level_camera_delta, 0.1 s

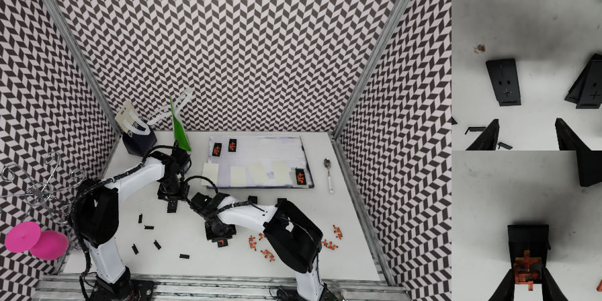R -32 854 294, 1 100 0, 98 -1 20, 25. L -208 813 426, 0 100 -1, 100 0 -7, 61. Camera 881, -1 77 64, 100 2 0

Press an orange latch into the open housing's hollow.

R502504498500502500497 L500500500500500500501
